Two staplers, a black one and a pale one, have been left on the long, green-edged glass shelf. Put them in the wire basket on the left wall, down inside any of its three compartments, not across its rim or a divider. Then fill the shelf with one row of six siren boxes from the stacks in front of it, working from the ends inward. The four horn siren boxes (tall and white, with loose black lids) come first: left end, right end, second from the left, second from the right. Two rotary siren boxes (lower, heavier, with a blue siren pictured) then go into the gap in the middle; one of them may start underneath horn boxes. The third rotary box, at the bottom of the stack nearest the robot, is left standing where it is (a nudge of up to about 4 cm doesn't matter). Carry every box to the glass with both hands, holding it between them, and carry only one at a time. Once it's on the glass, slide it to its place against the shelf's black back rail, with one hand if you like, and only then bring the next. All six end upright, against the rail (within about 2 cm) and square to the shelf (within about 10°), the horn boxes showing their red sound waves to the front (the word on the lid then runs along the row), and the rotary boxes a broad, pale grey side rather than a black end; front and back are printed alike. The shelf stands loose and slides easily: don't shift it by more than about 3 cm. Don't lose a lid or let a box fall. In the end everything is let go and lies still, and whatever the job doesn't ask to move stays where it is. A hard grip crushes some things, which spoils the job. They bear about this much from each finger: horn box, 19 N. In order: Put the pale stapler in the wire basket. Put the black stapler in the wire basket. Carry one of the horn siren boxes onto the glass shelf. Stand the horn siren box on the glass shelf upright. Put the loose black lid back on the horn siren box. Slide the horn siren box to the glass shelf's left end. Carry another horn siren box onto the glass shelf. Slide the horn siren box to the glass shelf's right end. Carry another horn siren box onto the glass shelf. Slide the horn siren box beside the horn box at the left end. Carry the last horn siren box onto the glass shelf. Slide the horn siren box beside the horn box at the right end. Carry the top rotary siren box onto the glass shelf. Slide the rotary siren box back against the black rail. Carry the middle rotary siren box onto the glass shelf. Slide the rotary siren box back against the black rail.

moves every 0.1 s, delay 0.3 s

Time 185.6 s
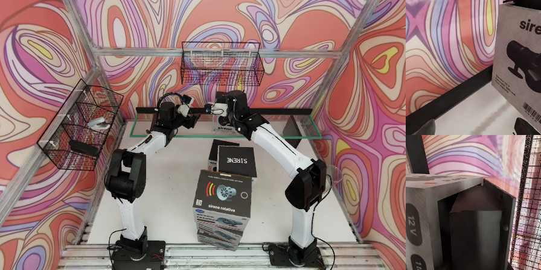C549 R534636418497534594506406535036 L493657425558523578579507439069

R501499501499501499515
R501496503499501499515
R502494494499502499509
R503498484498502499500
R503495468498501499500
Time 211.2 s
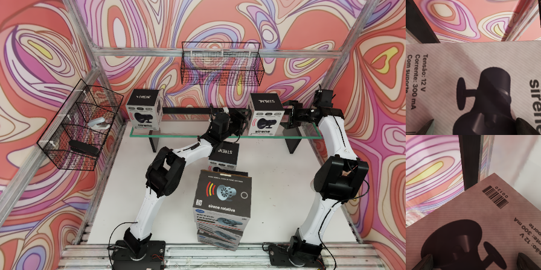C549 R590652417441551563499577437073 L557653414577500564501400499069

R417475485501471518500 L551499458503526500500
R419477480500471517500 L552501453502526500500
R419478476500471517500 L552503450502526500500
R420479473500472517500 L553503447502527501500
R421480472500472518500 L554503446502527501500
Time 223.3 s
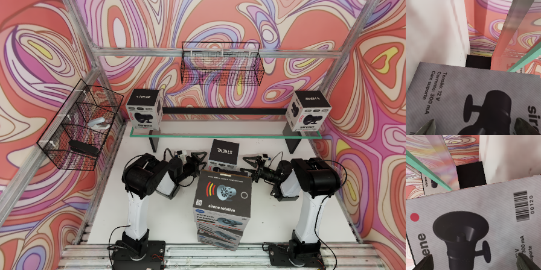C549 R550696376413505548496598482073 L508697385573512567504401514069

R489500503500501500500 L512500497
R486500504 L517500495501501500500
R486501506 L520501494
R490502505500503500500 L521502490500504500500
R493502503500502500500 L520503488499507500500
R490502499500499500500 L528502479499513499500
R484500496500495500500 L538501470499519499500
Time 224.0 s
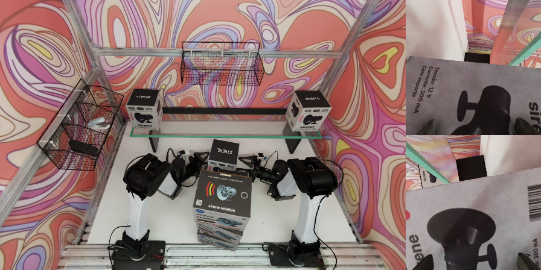C549 R545695376411504546496599484073 L511696384574511567504401512069

R480498493501493500500 L545498462500523498500
R476497491502491500500 L553496455501527497500
R476490491503491500500 L552487455502527497500
R476483491504491500500 L552479456503527496500
R479479489503492500500 L553473455503528496500
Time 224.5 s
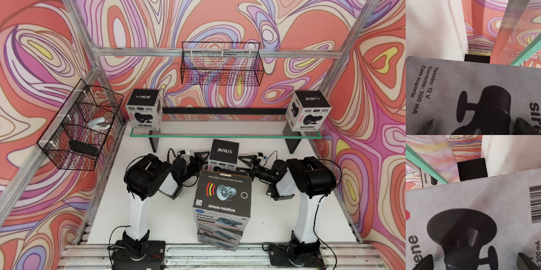C549 R545695377412504547496599484073 L511696385573511568504401512069

R483475487502493500500 L555467453503528496500
R486470485502494499500 L558460451504530496500
R490467484502495499500 L561455449505532495500
R493464484502496499500 L563450449505531495500
R496464484502497498500 L563448449505531495500
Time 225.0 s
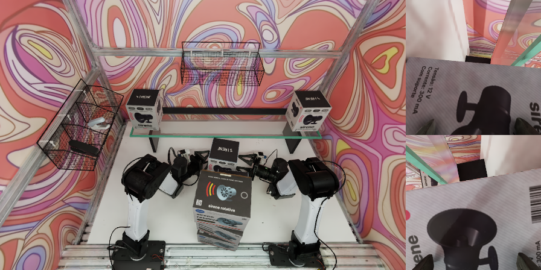C549 R545693377412506548496598481073 L512694385572513568504401515069

R496459486502497498500 L563446447505530496500
R495455489503496498500 L563444447505529495500
R495455490503496498500 L563443446504528495500
R495454492503495498500 L563444446504528495500
R495453493503495497500 L563443446504527495500
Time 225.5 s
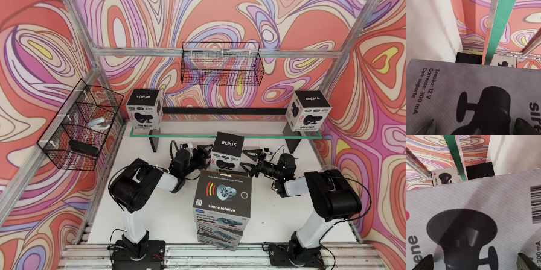C549 R548680375415507552496598481073 L516682385573513567504401515069

R495452493503495497500 L563441445504527495500
R495450492503495497500 L563441444504527496500
R495450492503495497500 L563441444504527496500
R494446495503497497500 L564440445503527496500
R493444497504498497500 L564440446503528496500
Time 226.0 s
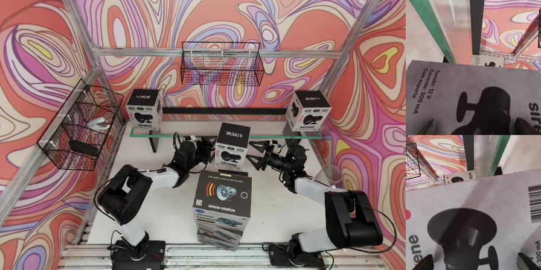C549 R552665376417509556498598481073 L520667386570512570502401515069

R481444506505498498500 L563443454503533496500
R470445513505497498500 L563448460503538497500
R454458516508486500500 L556462472505536496500
R438474514510474502500 L551478482506533496500
R434497515507469502500 L551498484505532497500
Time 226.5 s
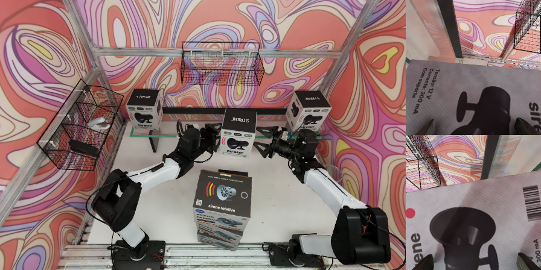C549 R557647381423511563499598482073 L523649389567511574501401514069

R432505512506467503500 L554503485506533497500
R431500510508466503500 L559498485508535496500
R430493508509467503500 L562490485510536495500
R431487504509468503500 L567485483510537494500
R432486499508470503500 L571483480509538495500
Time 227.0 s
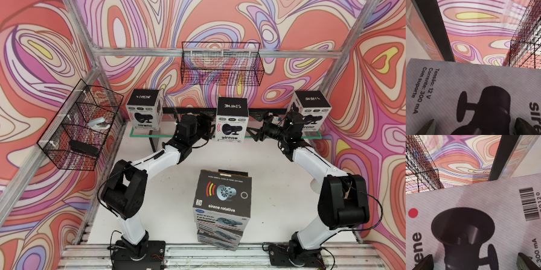C549 R551648402422512561500598480073 L517650406560514579501401516069

R434483490507471503500 L576483473508539496500
R435483484506472503500 L578484468506539496500
R436482477505472503500 L580484461506539496500
R436481473506472502500 L581484457506539496500
R437481466506472502500 L582484451506539496500
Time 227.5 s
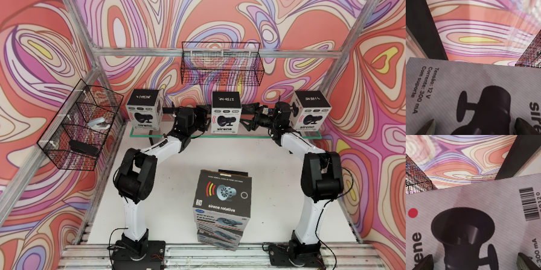C549 R547653420419511557500598480073 L512654423558513581501401516069

R438482461506473502500 L583485446506540496500
R438483458505473502500 L583485442506540497500
R438483457505473502500 L583486442506540497500
R438483457506473502500 L583485442506539496500
R438482457506473502500 L583485442506539496500
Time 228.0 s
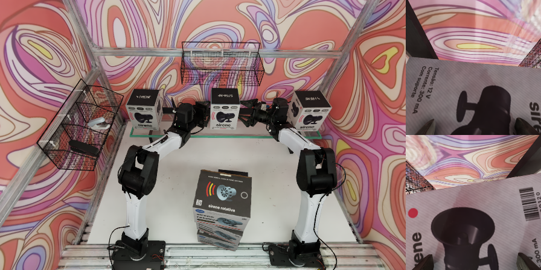C549 R546652425418511556500598481073 L511654427557513581501401516069

R438482457506473503500 L583484442506539496500
R438482458506473503500 L583484442506539496500
R441491458506472503500 L585494442506538496500
R444501459506471503500 L588504441506538496500
R443507459506471503500 L587511441506537496500
R442511459506471503500 L586515440506537496500
R442513458504472502500 L586519439504537497500
R442515458502473502500 L585523439501537498500
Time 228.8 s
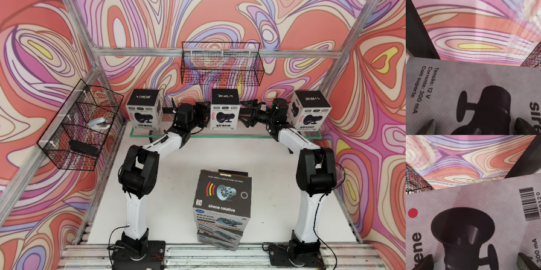C549 R546654426418511556500598480073 L512655428558513581501401516069

R459514471500483501500 L569520454500528499500
R476513485499492500500 L552517469499520500500
R489511494498498499500 L537515480498513500500
R501510502498504498500 L522512491498507500500
R512509504498505498500 L510511494499505500500
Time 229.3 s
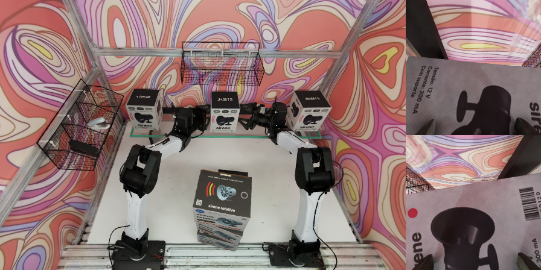C549 R546658426417509555499599484073 L512658427558511581501401512069

R523508505498506498500 L498510497499503500500
R527508504498506498500 L493510497499503500500
R530508504498506498500 L489510496498503500500
R537509508507513486500 L488499473505512501500
R541509511516519473500 L490486448513521501500
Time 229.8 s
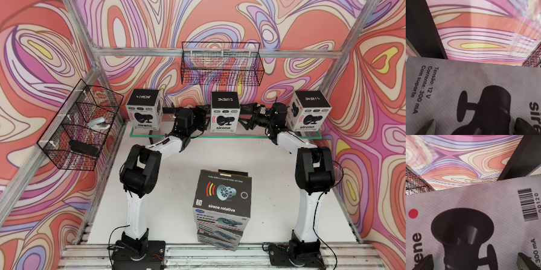C549 R547658426418509556499599484073 L511659427558511581501401513069

R535508510522521462493 L498484425520530503500
R531501508527520456493 L507481415527535503500
R528496505528517452492 L514497413529538505500
R524499503526515449500 L515514414529538506500
R520503502523512447494 L514526416525537505500
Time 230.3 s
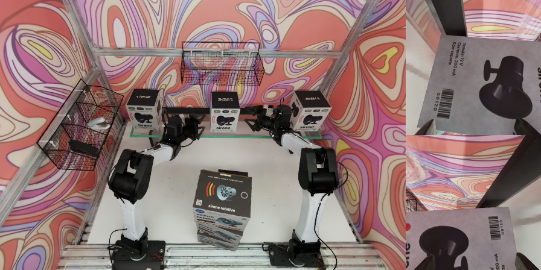C549 R557664430430518569519598494068 L505664413571510570505401509069

R519505502521511445500 L512529416523537503500
R517509500518509445495 L510528417518536500500
R515512498516508446500 L507532418514535499500
R506511498513505451500 L505540420506533500500
R499509500510503455500 L505543420501532501500
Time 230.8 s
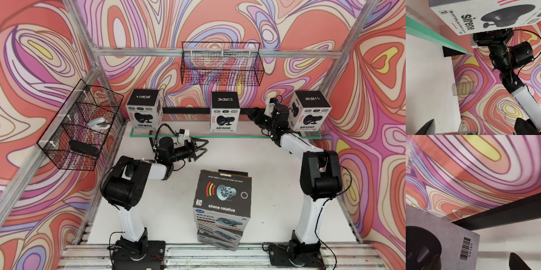C549 R562665432453527584570569517059 L509674382594502535508402485069

R496504503508502465500 L507538426499530501500
R495502505506501472500 L510535430498528500500
R501500506504502482500 L510528443498523500500
R506503505502503488500 L508522453498518500500
R509507503499504493500 L505511470500512500500
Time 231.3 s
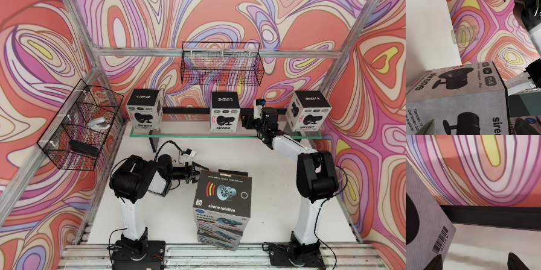C549 R559669432468534588594523525057 L510689355600502500502401483069

R508508502499503495500 L502506481500508500500
R507507502498503496500 L501505488500505500500
R506507502498503497500 L500505490500504500500
R505506501498502498500 L500506490500503500500
R504503501 L501506491499503500500
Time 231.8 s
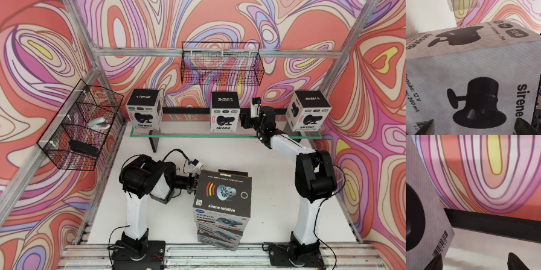C549 R558668433472533590596511526057 L512694344599502483500401485069

R502500501 L501506492
R502498501 L501504495
R501498501 L500501497
hold
hold
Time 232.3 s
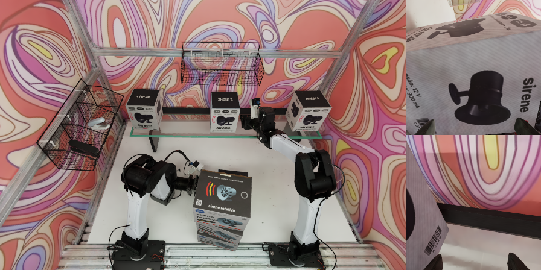C549 R559670433474536590597509524057 L512695342598502481499401484069

hold
hold
R491499501
R482498502501500500500
R473496503503501501500
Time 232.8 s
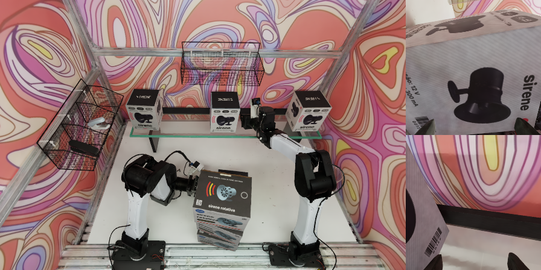C549 R559670433474535590597509524057 L512695341598502480499401485069

R464496502504500501500
R454496502506501502500
R449494503508501502500
R439496502508500502500
R432497500508498502500
